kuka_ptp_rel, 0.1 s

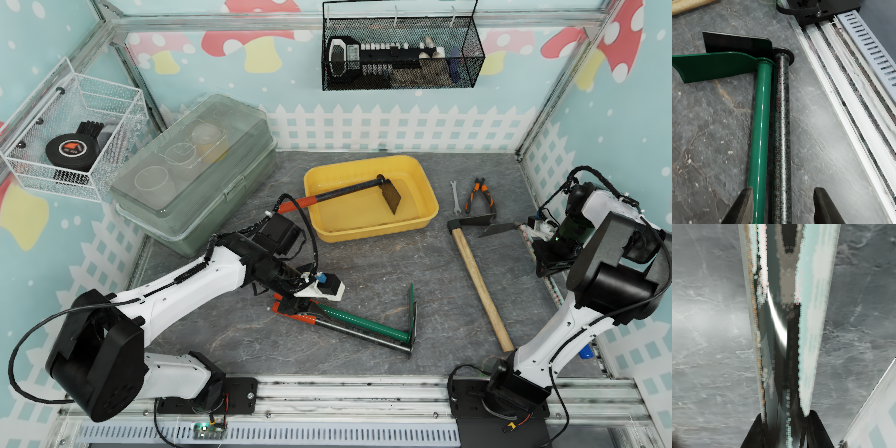R joints -29 110 79 -65 4 -37, 278 -475 56, -14 -2 -99, 13 -99 0, 20. L joints -35 77 48 -43 46 67, 150 55 130, -23 -73 -65, -95 30 0, 34. Camera -123 35 829, 57 0 -82, 1 -100 0

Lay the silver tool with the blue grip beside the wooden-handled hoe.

R: PTP_REL {A1 -0.02, A2 0.00, A3 -0.05, A4 0.06, A5 0.00, A6 0.00}
R: GRIP(0.0)
L: GRIP(34.6)
